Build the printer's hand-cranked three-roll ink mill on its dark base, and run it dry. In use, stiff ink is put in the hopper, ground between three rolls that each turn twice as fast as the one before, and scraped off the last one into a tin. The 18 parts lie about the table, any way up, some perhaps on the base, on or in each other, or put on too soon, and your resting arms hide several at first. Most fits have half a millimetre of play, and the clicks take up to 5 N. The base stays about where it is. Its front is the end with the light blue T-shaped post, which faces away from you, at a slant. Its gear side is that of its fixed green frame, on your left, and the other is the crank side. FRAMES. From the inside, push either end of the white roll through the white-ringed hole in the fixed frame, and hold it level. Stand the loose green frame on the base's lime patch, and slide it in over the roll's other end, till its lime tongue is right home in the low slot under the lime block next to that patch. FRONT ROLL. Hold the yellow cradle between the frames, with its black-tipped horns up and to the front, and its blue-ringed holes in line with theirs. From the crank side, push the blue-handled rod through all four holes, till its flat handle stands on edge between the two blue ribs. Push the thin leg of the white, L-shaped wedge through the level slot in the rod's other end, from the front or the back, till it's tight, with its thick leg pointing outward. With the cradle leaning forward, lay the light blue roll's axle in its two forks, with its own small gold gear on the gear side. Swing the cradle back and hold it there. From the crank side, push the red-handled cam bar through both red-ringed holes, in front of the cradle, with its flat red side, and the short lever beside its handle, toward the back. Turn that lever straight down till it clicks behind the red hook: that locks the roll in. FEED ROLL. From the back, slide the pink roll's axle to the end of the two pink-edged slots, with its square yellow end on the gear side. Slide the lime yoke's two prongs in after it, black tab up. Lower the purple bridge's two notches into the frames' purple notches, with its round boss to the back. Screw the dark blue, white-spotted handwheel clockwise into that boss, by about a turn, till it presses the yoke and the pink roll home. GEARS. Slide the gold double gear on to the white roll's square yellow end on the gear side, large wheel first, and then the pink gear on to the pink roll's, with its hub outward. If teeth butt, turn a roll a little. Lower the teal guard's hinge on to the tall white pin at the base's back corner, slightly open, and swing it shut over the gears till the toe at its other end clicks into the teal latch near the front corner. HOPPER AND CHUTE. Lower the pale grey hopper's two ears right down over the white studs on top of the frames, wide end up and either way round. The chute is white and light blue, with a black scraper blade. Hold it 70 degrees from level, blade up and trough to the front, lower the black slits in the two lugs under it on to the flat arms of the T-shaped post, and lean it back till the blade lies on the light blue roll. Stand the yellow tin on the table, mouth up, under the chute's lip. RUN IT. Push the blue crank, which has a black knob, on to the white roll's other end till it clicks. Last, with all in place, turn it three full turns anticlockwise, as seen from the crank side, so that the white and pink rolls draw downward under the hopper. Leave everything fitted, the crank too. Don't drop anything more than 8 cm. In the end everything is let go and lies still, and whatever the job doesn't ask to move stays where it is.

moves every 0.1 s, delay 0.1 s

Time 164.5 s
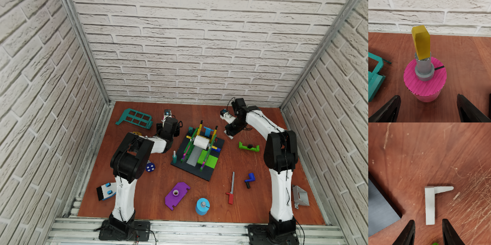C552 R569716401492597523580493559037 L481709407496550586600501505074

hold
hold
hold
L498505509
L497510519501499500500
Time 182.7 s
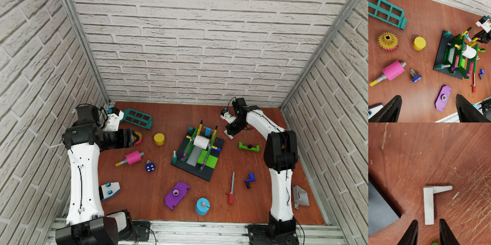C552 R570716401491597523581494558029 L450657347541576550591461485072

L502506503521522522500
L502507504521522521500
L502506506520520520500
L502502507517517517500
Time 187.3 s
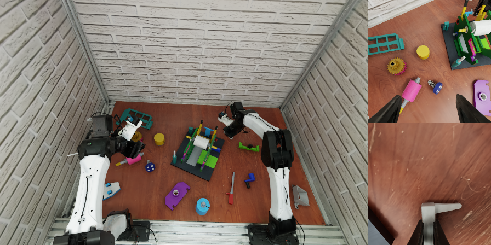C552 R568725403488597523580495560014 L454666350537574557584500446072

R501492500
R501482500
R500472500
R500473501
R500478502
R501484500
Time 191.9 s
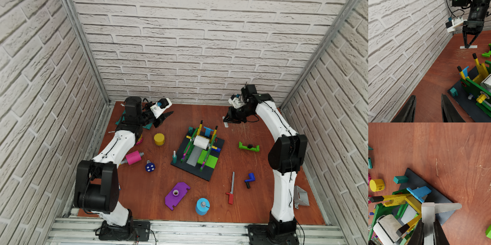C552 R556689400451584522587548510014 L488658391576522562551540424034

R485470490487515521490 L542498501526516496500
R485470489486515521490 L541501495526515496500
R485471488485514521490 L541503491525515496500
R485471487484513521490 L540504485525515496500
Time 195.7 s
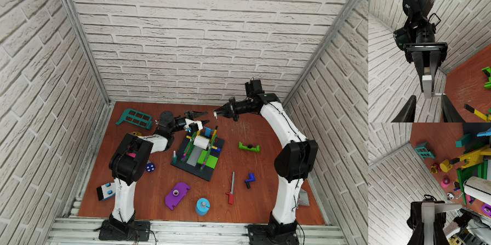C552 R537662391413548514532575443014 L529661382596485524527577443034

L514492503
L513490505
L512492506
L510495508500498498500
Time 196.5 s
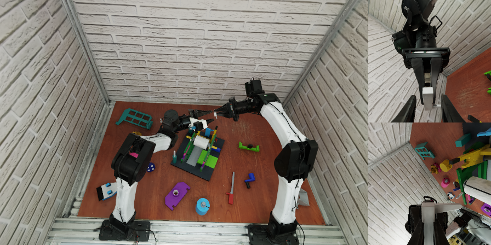C552 R537662391413548514532575443014 L534658382596484524527577443034

L507497507
L506498507
L504499506
L504499506
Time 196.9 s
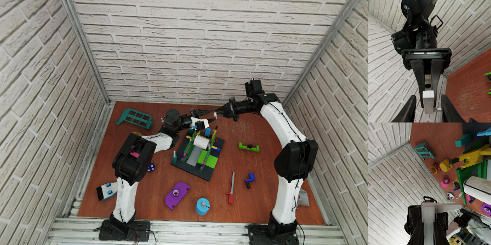C552 R537662390413548514532575443014 L535658383596484524527577442034

L504499506
L504499506
L503500504
L501500502
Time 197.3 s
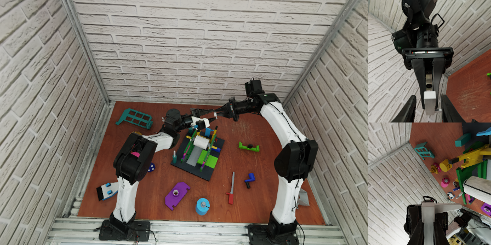C552 R537662390413548514532575443014 L536658384596484525528577443034

hold
hold
L500499501500500500473
L500499500500500500473
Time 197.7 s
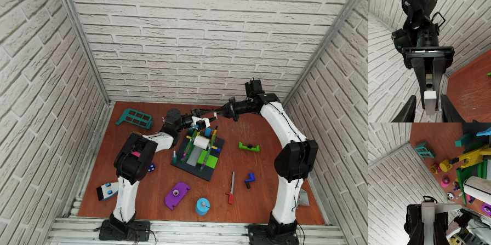C552 R537662390413548514532575443014 L536658384595484525529577443034

L500500500500500500487
L499499500501500500493
L499499501500500500493
L499499500501500500493
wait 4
L500499500500500500514
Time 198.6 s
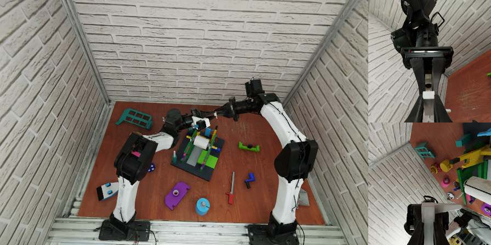C552 R537662391413548514532576443014 L537658384595484525528577443014

L500499500500500500513
L500499500500500500510
hold
hold
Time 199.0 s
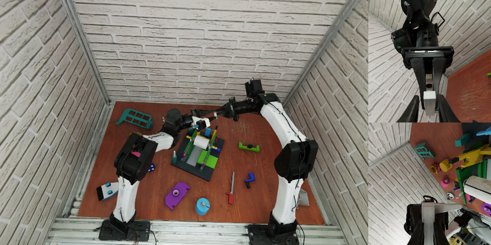C552 R537662390413548514532575443014 L537658384595484525528577443026

hold
L502499500500499498500
L504498499501497497500
L503499500500497497500
L503500499
L502503499
L501504500
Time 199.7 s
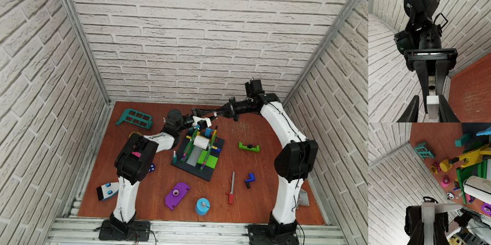C552 R537662390413548514532575443014 L537657384594481527531577445026

L500504500
L500504500
L501504499
L501504499
L500504499499500500481
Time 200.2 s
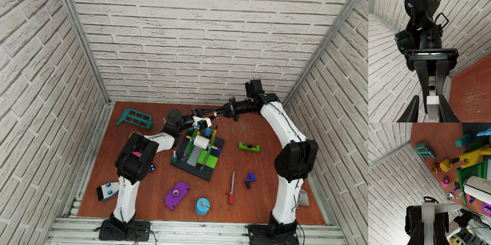C552 R537662390413548514532575443014 L538657385594481528532577445026

L500504499499500501481
L499502500500500500490
R500502499 L499501500500500501493
R500502499 L499501500500500501493
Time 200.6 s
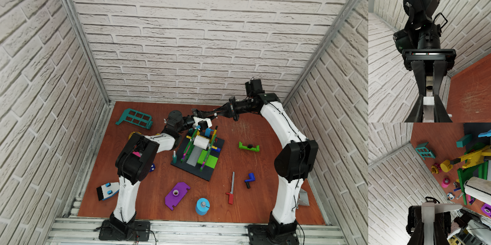C552 R537662391413547514532576444014 L538657384594481528532576444014

R500502499 L499501500500500501493
R500502499
R500502499
R500502499
R500502499
R500502499
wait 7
R500500499500501500516
R500500499500501500516
R500499499500500500513
R499493501 L499492499502500498490
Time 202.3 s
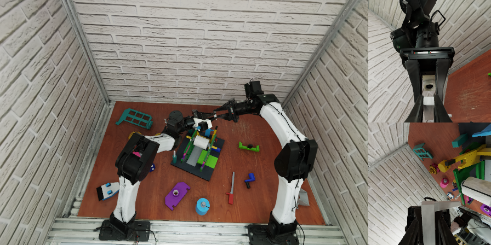C552 R537664390414549513532574441028 L538660384595484528530576442014

R499491501503499501500 L499490499502500497490
R499491501504499501500 L499489499502501497490
R509487499503500501500 L499490499502500497490
R519484497 L500491499502501497490
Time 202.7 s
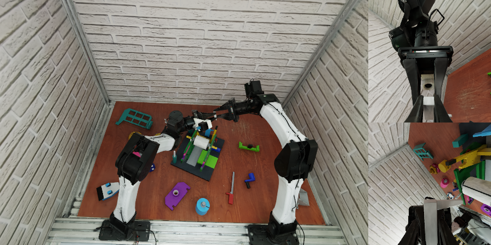C552 R537664390414549514532574441028 L538660384595484528530576443014

R527479495 L500492499
R533475494 L500494500
R532477490506497500500 L496487509498499498490
R528482487508495500500 L491480517496498498490
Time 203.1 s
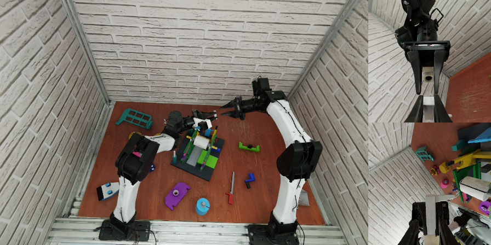C552 R545659391414549517532575443028 L538658384594481527531576443014

R524488484512494498500 L496470524490496497490
R523489484516493497500 L501468529484494497490
R518490486516494497500 L505474524483494497490
R518493486518494496500 L509473523480492496490
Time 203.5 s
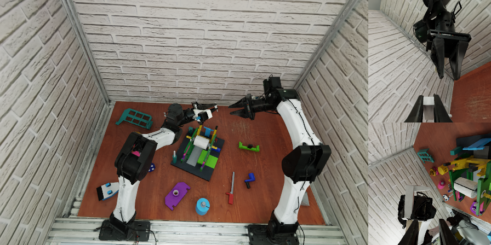C552 R554654388416550520536581453028 L538648390593479530536572441014

R519498488519494495500 L510474523477491496490
R516501492516495495500 L511479519480492497490
R519499493519495494500 L511475517479491496490
R520500492522494492500 L511474517477490495490
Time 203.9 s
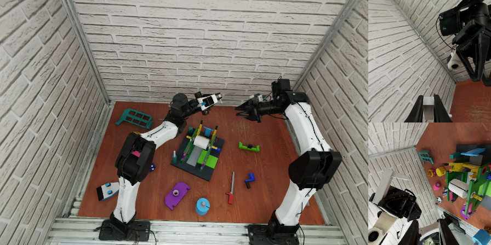C552 R559652384417550524541585468028 L541638395590479539543560433014

R517502493517495493500 L507480515481491497490
R519501493519495492500 L506477512480490496490
R520502492522495491500 L505477512477489495490
R523505488523494489500 L503474513475487494490
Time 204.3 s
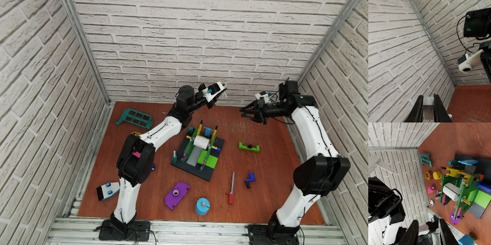C552 R564651381419550529548586485028 L544629399586482548551546427014

R524503487526494487500 L501472512475486493490
R523503488527493486500 L495483515474485493490
R522506487526493485500 L489493519473484494490
R522508487526493485500 L483507525473483494490
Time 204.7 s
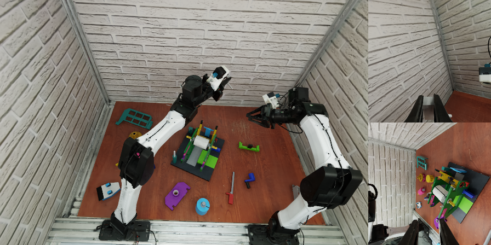C552 R571651375423552537558581506028 L546617401578485561562526426014

R522510487525493484500 L480517530474482494490
R520510488523493485500 L478532536475483495490
R518510490522493485500 L476542540477484496490
R515510492519494487500 L479548541480486497490
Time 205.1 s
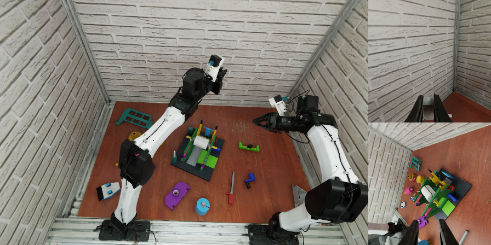C552 R577653370428553545567569527028 L540614406568492573574505432014

R514511492517495488500 L476554543482487498490
R513511492516495488500 L476553541485488498490
R513511491515495488500 L476549539487489498490
R510509495511496491500 L483540529491492500490
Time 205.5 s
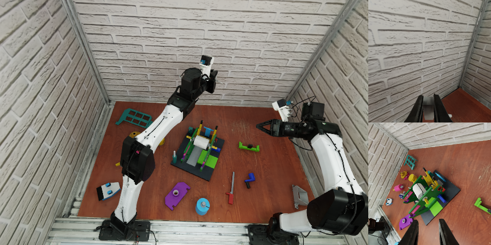C552 R580654366432553550573556540028 L533624416559500581581493442014

R510510495511496490500 L483544528490493500490
R511512494511496490500 L482547528489493499490
R512514490512496488500 L479553531488493499490
R510511493510497491500 L483550527489494500490
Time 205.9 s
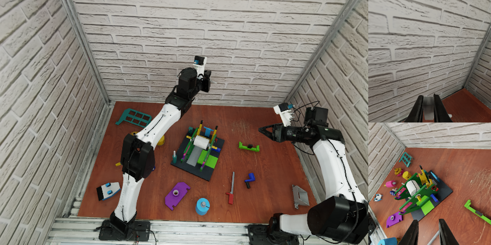C552 R583656363435554554576544548028 L528630422554504584584486447014

R509510494510497490500 L483555524487494500490
R510512493511497489500 L483558522486494499490
R512516491511497488500 L480562522484493498490
R513517488513496486500 L477569522480493497490
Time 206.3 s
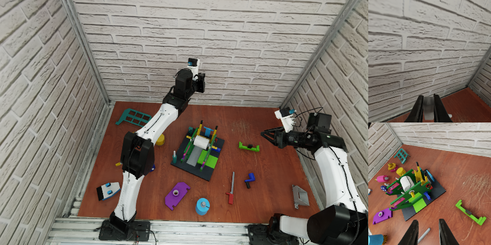C552 R585658360438554558578531555028 L522638427550509586586478453014

R513517489514495485500 L476574520478493497490
R511516491512495486500 L481569515479494498490
R510516492511495487500 L483570509477494497490
R510516493511496487500 L484571506475494496490
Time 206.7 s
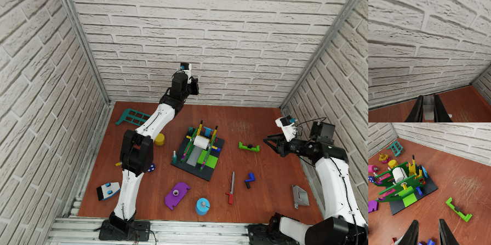C552 R588661355443554562579513560028 L515650432545520587587467463014

R508514494508497490500 L487563504479495497490
R506510498505498494500 L486566501477495497490
R504507502502499497500 L484570498475495497490
R503508502 L484574493472494496490
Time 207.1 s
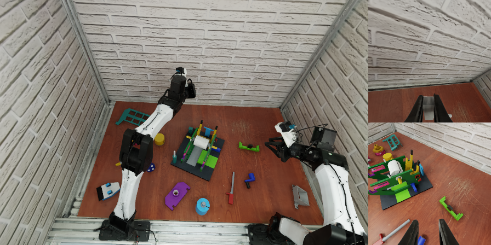C552 R589663353446554565577501563028 L512660432542532585586456474014

R503508501 L484576489470494495490
R502509501 L485576484468493495490
R502508501 L487572481468493495490
R501506501 L488568477468493495490
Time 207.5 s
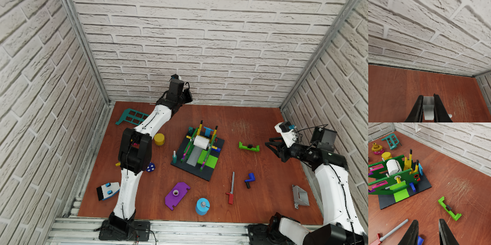C552 R590664353447554565577499563028 L508671429539545580584447489014

R501504501 L488567474468492495490
R501502501 L487566470467492495490
L486563467468491496490
L488551474475494498490
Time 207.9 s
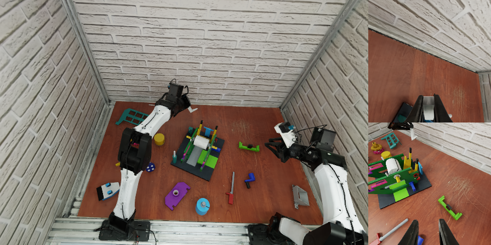C552 R590665353447554565577500563028 L505683422538563568579440511014

L489545474477494499490
L490538475479494499490
L490536474479494499490
L491532478483496500490
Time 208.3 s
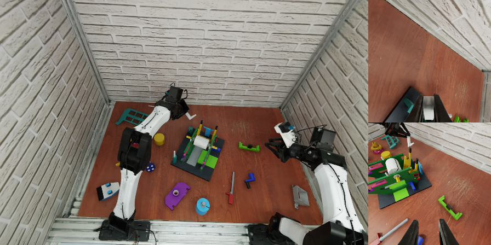C552 R590665353447554565577500563028 L504691416536573558576441527014

L491529479484496500490
L491527481486496501490
L491524481487497501490
L491523482487497501490
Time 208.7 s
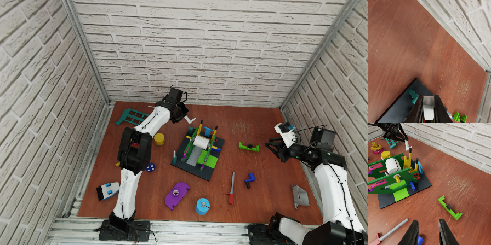C552 R590665353447554565577500563028 L503694413536577553573442536014

L491521482488497501490
L491520483488497501490
L491519483489498501490
L491517485490498501490
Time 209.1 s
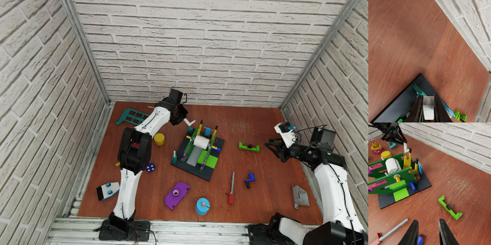C552 R590665353447554565577500563028 L502697410535581548571444543014

L492515487492499502490
L492513489493500502490
L493512490494500502490
L493512491494500502490
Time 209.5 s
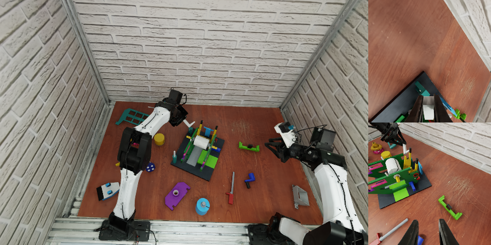C552 R590665353447554565577500563028 L502698409535582545570445546014

L493512491495500502490
L494511492496500502490
L496508494497501502490
L498501498
